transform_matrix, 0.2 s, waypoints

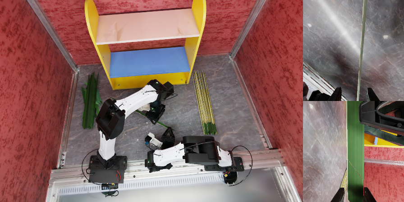R 152 -21 94, 97 -17 -19, 19 -5 98, 21. L 205 51 105, -24 0 -97, 85 -49 -21, 30. Camera -150 47 968, 48 3 -88, 1 -100 -2
right matrix: 0.175 0.186 0.967 0.152 0.984 -0.048 -0.169 -0.021 0.015 0.981 -0.191 0.094; gripper: 0.021
left matrix: 0.476 0.847 -0.238 0.205 0.872 -0.490 -0.001 0.051 -0.117 -0.207 -0.971 0.105; gripper: 0.030

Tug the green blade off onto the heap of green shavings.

right matrix: 0.175 0.191 0.966 0.152 0.984 -0.055 -0.167 -0.021 0.022 0.980 -0.198 0.093; gripper: 0.000
left matrix: 0.480 0.846 -0.231 0.207 0.869 -0.495 -0.010 0.049 -0.123 -0.196 -0.973 0.102; gripper: 0.014
